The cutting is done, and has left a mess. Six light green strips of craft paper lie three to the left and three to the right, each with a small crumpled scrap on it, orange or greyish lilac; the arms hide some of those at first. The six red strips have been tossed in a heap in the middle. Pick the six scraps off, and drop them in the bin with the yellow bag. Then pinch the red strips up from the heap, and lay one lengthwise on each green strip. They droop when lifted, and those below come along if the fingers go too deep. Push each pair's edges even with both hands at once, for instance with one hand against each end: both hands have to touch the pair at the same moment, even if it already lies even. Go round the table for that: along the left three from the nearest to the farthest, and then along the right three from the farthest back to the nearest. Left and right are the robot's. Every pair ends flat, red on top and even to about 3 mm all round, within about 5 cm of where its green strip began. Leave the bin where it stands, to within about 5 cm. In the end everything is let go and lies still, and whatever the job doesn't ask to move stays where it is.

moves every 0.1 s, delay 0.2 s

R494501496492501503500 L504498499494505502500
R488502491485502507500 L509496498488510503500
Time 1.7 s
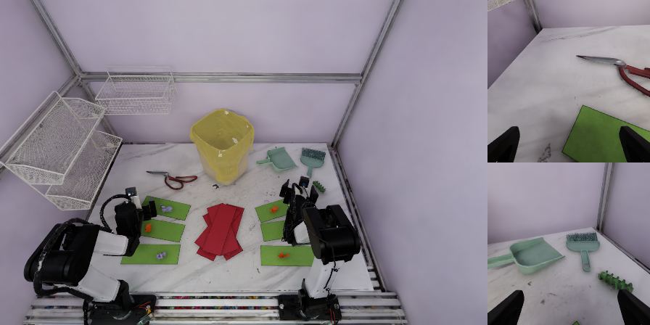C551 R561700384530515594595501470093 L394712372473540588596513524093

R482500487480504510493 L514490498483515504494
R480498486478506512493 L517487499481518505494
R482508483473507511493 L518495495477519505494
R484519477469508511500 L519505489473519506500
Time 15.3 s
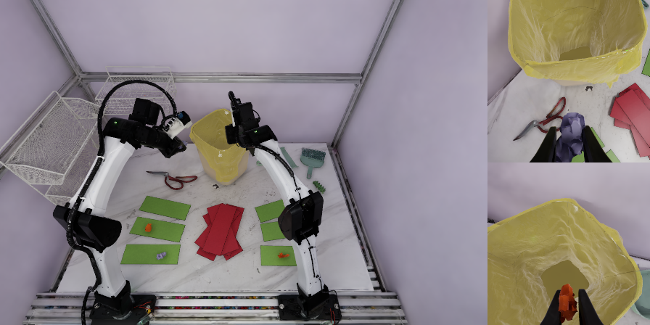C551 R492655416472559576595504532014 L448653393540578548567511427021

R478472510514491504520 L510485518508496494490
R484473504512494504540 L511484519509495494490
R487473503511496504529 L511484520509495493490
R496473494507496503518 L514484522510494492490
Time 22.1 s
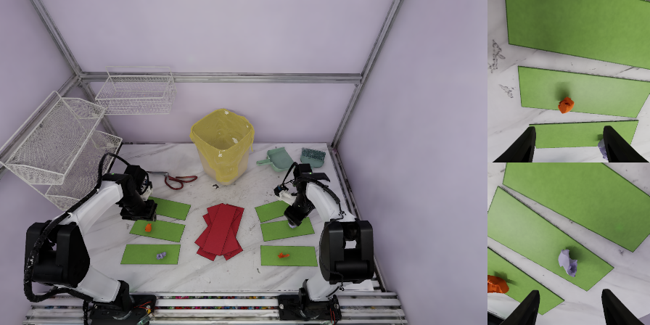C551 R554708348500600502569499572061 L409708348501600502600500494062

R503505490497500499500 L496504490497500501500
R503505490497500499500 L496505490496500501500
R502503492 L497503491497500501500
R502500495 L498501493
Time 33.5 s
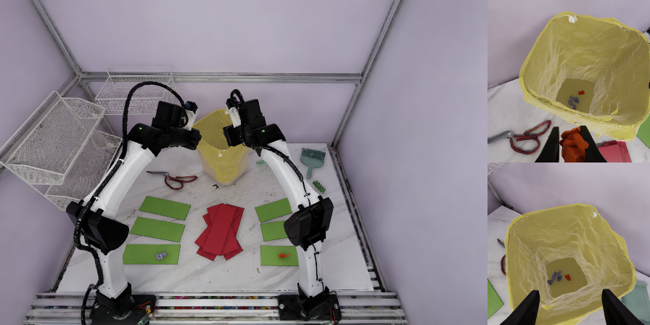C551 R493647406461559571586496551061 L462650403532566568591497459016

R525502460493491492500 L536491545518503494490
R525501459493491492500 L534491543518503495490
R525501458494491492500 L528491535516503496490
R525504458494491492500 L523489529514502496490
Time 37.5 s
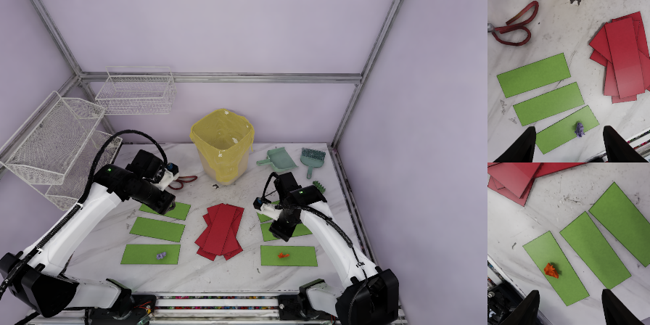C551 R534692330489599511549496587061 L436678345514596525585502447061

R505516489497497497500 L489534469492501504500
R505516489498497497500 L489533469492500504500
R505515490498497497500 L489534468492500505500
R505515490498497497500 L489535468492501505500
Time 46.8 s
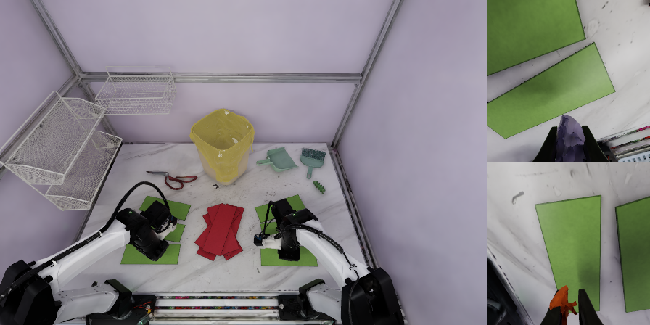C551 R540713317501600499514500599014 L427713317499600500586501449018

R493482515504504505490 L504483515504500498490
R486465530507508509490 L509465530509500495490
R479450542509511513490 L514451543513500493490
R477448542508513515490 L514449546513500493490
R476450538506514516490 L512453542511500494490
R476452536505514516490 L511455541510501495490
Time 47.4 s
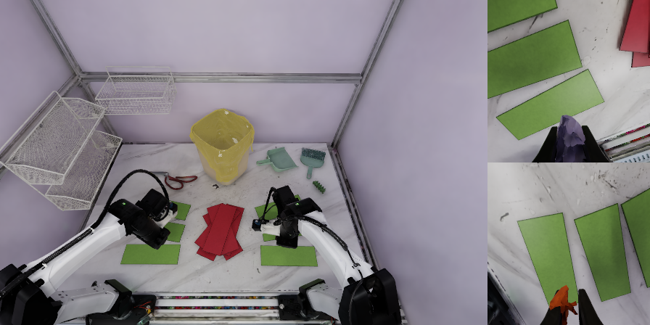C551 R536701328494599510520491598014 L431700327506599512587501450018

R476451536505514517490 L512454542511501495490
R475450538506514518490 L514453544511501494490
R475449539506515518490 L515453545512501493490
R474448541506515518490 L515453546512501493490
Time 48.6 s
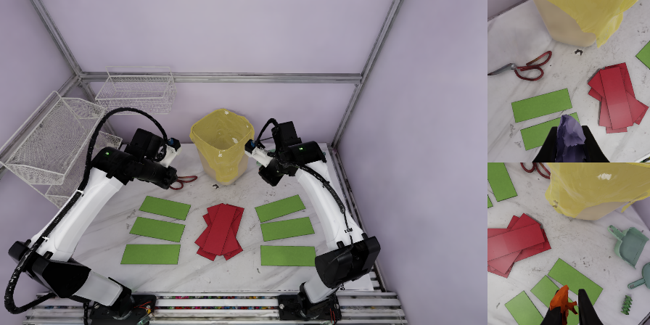C551 R518659367467585541560485579014 L444660364522587544588502453018

R468472544511509516490 L512485529509501495490
R469473546511510516490 L511488526508501496490
R469475546512510515490 L511489525508501496490
R469476547512510515490 L510491523507501496490
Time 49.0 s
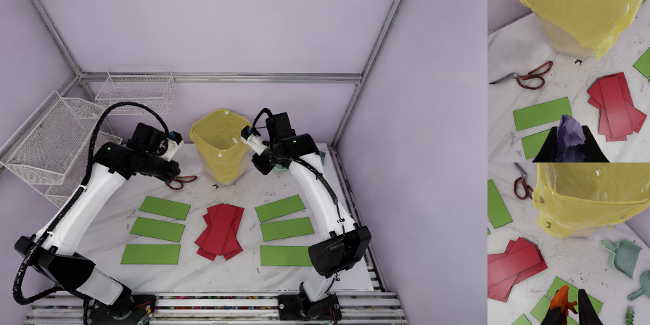C551 R512654377463580548567487573014 L446657368524584548588502453018

R469476547513510515490 L510491522507501496490
R469477549513511515490 L509491521507501496490
R469477549514511515490 L509491520507501496490
R468478549514511515490 L508492518506501496490
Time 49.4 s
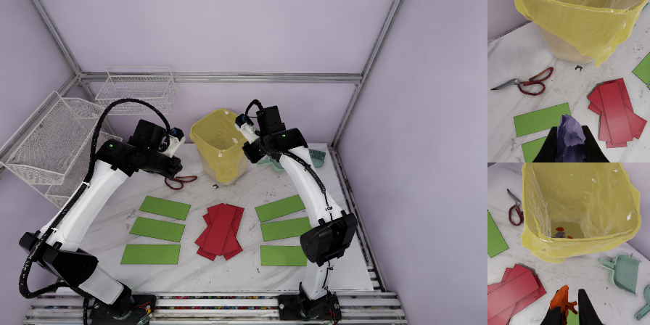C551 R504652390460572557575490565014 L447655372525583550588502453018

R469479549514511515490 L508492518506501496490
R469480549514511515490 L508493518506501496490
R469481549515511515490 L508493518506501497490
R469481548515510515490 L508493518506501497490
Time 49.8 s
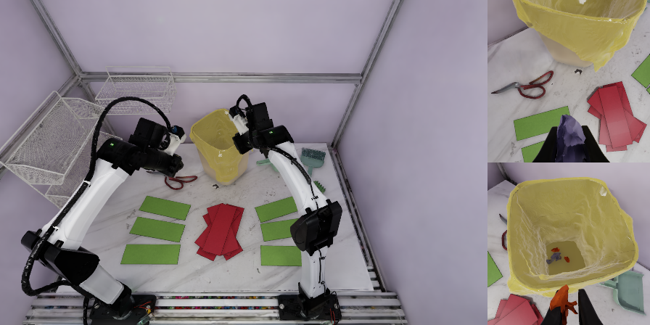C551 R496653403461565565582493557014 L448654373526582551588502453018

R468481547515510515490 L508492519506501497490
R472479543515509515490 L510491522507500496490
R475478537514508514490 L512490525508500496490
R483476525512506512521 L512490526508500495490
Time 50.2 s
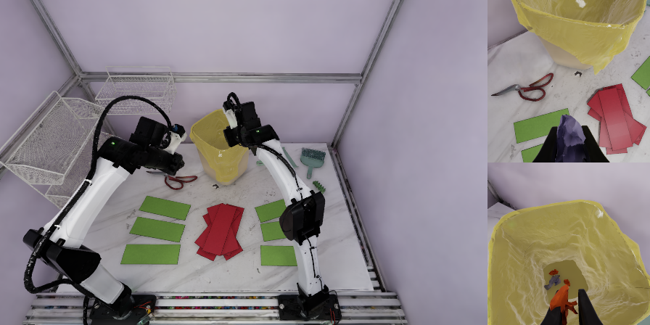C551 R488655414461558571586496551014 L449654374526581552588502453018

R489474517511504510521 L512489527509500495490
R492473510509503508540 L512488528509500495490
R493474508509502507529 L514487529509500495490
R500473498506503506520 L516487532510500494490
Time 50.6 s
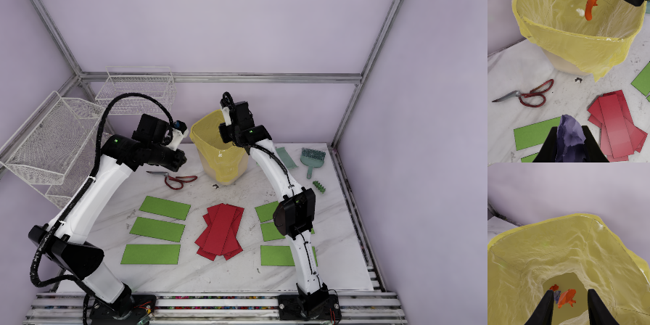C551 R485655420462554575589498546038 L450653378527579554588502453018

R506477488502503505506 L517487534511500494490
R514475475499505504507 L521487541512500493490
R522467465497505503505 L525485547514500492490
R526458459497506503500 L528484550515500492490
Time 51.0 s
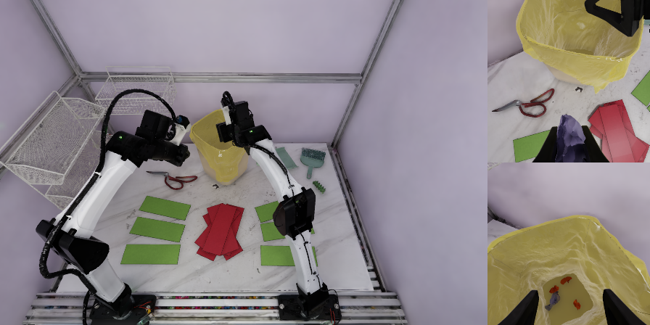C551 R486657419464556575590500543066 L453651385529576558588502453018

R528456457497506503505 L530486550516500491490
R529466457495507502505 L531486551516500491490
R529478458493507501500 L531486552517499491490
R528486459491508500506 L532486553517499491490
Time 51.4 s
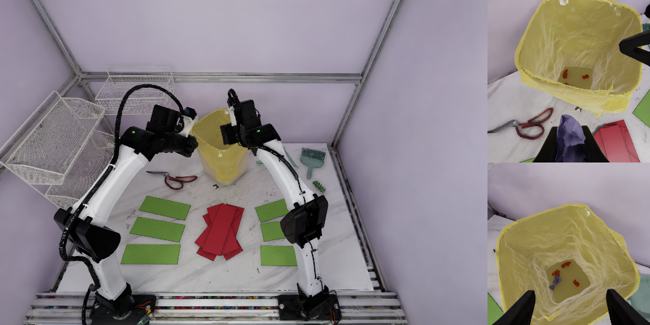C551 R493647407467560573592503539072 L460651396533569564588501453018

R527490458489508500506 L532488553518499491490
R527490458489508500500 L531488551517499491490
R525493455488509500507 L529488550517499491490
R523494452488509500507 L529487548517499491490
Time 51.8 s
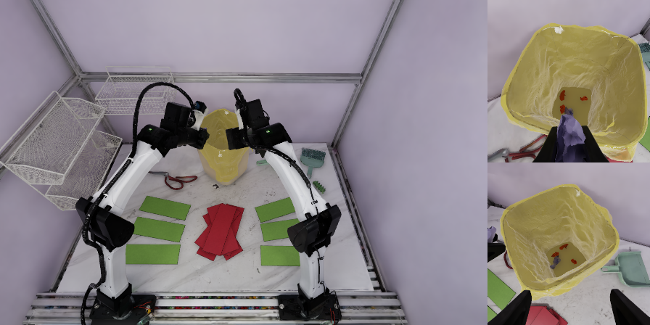C551 R500646395473569567595505532078 L469652409536561570588501453018

R520495453489509500500 L526487543516499492490
R515501455489509500500 L519486531514499493490
R512508459488509499500 L512485521511499494490
R508514463488509499500 L507484513509499495540
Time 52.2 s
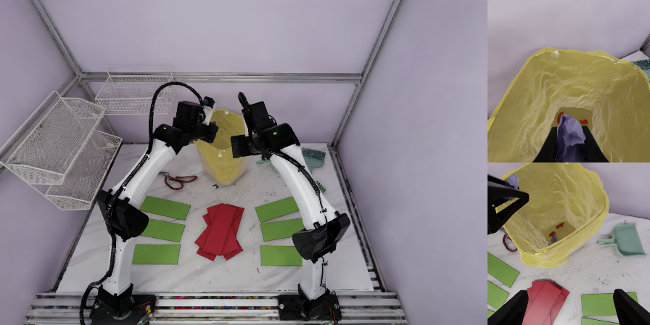C551 R506646382479578559597507524084 L476653419539554575589501454018

R505517466488509499500 L506484512509499496540
R503518468489509499500 L506486511508500496535
R501517471491508500500 L506486511508500496506
R499518474492508500500 L496485498503499498509
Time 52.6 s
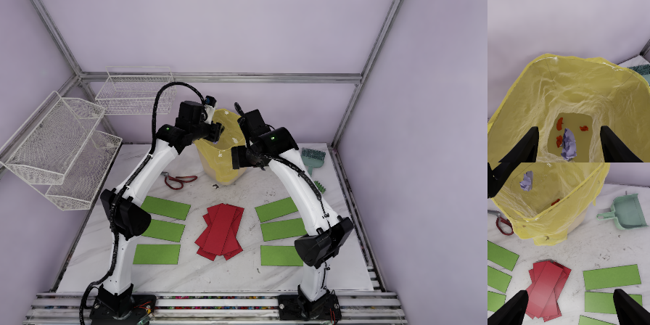C551 R506653372486586548598507516084 L476652420539552576589501454059

R496519477493508500500 L486486485498498500506
R494518480493508500500 L478486474494497501500
R493518482494508500500 L469483463490497503506
R493519484494508500500 L464477456489497503506
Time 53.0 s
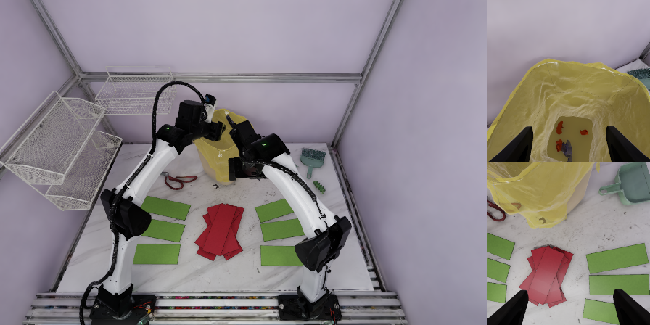C551 R504660366489591540599507511084 L476652420539551577589500455067

R493523486494507500500 L462477454489496503500
R492523488494507500500 L460482454488496504507
R490524490494506500500 L460488453486496504507
R488523493495506500500 L462494453485496505500
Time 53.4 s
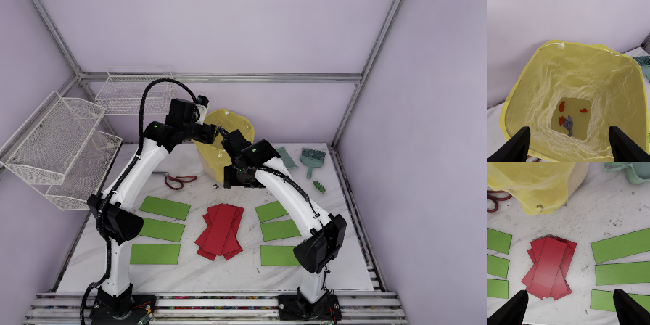C551 R501668360493594532600506504084 L468647409534561571591499458075

R486526494495505500500 L461499453484496505507
R486529494494505500500 L462500451484496505507
R486529494494505500500 L462500451484496504500
R486527494494505500500 L463505450484496504500
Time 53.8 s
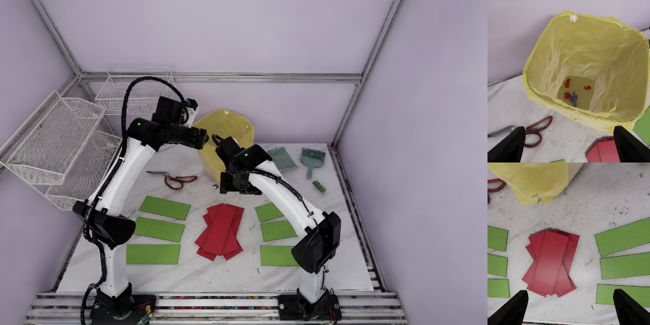C551 R498674357495596528600505500084 L458648399528572563592498462085

R486527493494504500500 L464512450483496505500
R487526493494504500500 L466518451482496505500
R488526492494504500500 L468522454481497505500
R488525493494504500500 L469526455481496505500
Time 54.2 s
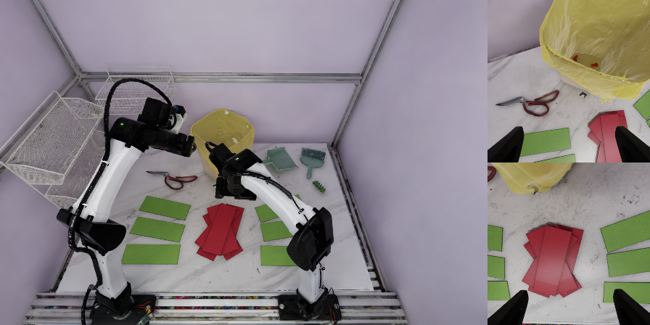C551 R495680356497597523600504496084 L448650387521581554594498466085

R489525492494504500500 L470528456482496504500
R489525492494504500500 L472530456482497504500
R490524491494503500500 L473529458484497504500
R490523492494503500500 L475529461484497503500
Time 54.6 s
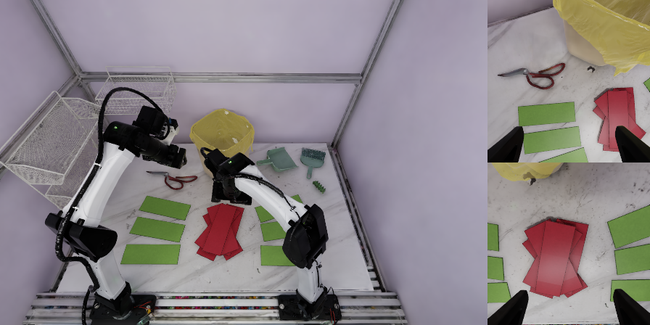C551 R492685355498598519600503493084 L440657379515589542595498470085

R491522492494503500500 L477533462484497503500
R491522492494503500500 L478534465485497503500
R492522491494503500500 L479535465485497504500
R493521491494502499500 L480535468486497503500
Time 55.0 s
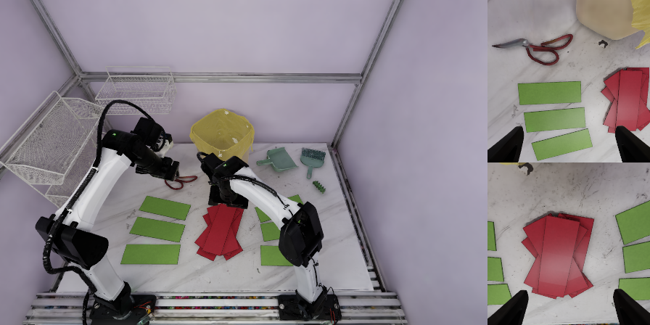C551 R489690353498599515599503490084 L433668370509595529596499474085

R493520491494502499500 L481535470487497503500
R494519492495502499500 L481534471488497503500
R495515493496502500500 L486522477491498502500
R493520491494503500500 L487517479492499502500
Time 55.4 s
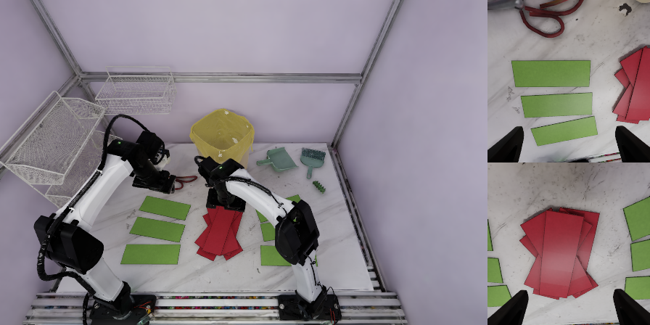C551 R487694352499599512599502488084 L428680363504599515597499477085

R491524489493503499500 L488515480493499502500
R490529488492503498500 L487518477492499502500
R491527488492503498500 L487517477492499502500
R493522489494503499500 L488512479493499502500
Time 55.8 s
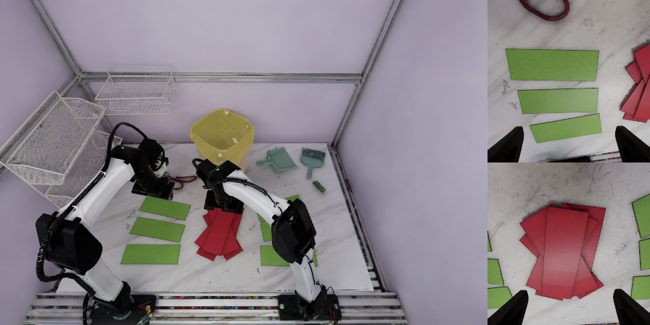C551 R485698351499600509599502486084 L425687360503600509598499479085

R495517491495503499500 L490509480494499502500
R496516491495502499500 L490508481494499502500
R496517491495502499500 L490507480493499502500
R497517491495502499500 L489507480493499502500
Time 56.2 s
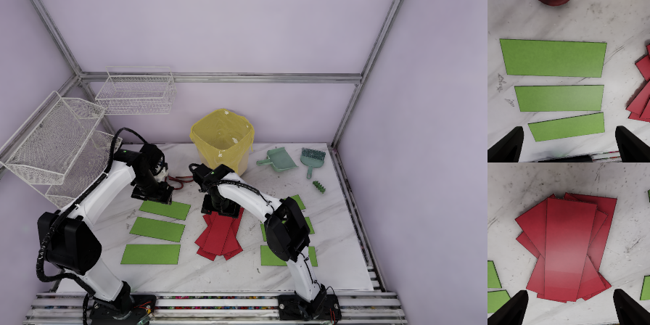C551 R482703349500600504599501484084 L424692358501600505598500480085

R497516491495502499500 L489508480493500502500
R498514491495501499500 L490508479493500502500
R500513492495501498500 L492506481494500502500
R501511492496501498500 L493503482495500501500
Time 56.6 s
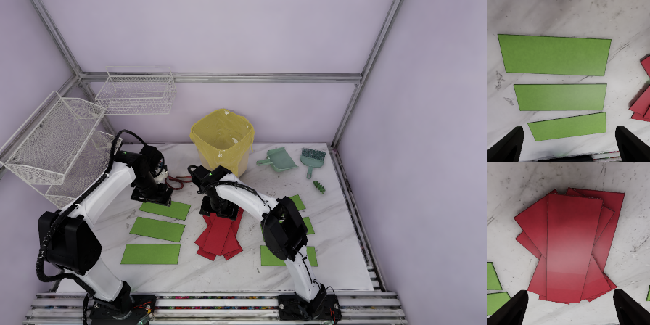C551 R481705349500600503598501483084 L423693357501600504598500481085

R501509493497501498500 L493501483495500501500
R501507494497501499500 L493501483495500501500
R501507494497500499500 L493501482495500501500
R502507494497500499500 L493501482495500501500
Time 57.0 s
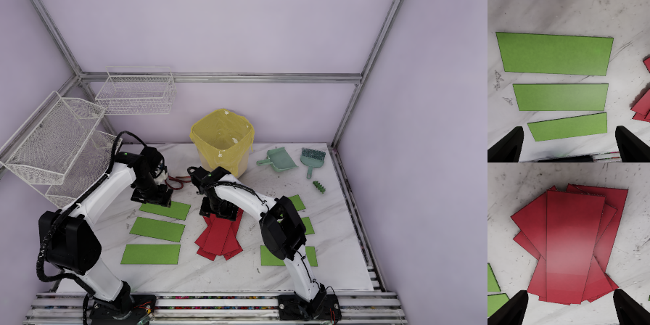C551 R480706348500600502598500482084 L423694357501600503598500481085

R502506495 L494500484495500501500
R501504497 L496499488496501501500
L498500493497501501500
L499501496
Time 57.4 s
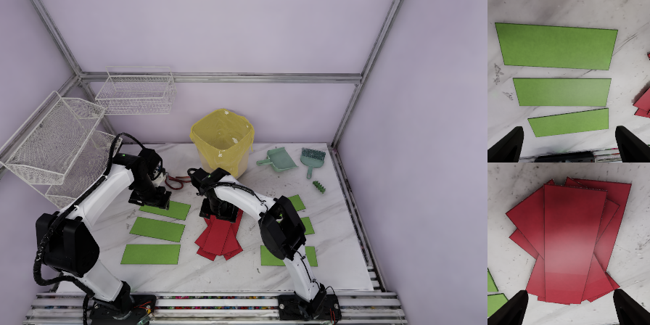C551 R480708347500600500598500482084 L421694354500600501598500482085

L499501498
hold
hold
hold
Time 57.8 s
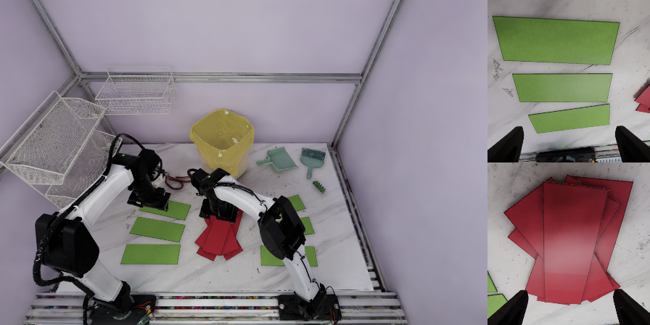C551 R480708347500600499598500482084 L421694353500600499598500481085

hold
R500508504500503500500
R499516508501506500500
R499524511501509500500
R500527512501510501500
R500520511502508501500
R500515510502506502500
R500512510502504502500
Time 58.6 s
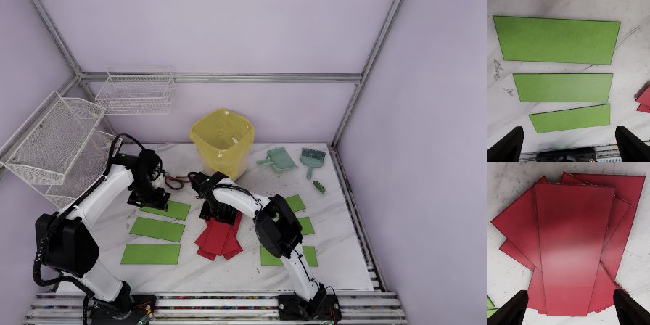C551 R480716348501600498597498475085 L421694353499600499598500481085

R502512508502503501500
R502513506
R502512505
R502512506
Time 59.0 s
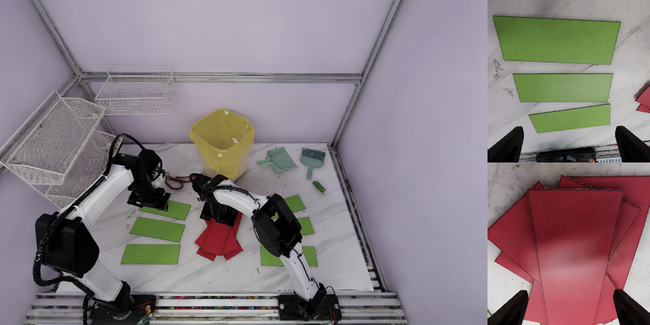C551 R480718349500600500596500473085 L421694353499600499598500481085

R502511506
R503510506
R503507505
R503504505
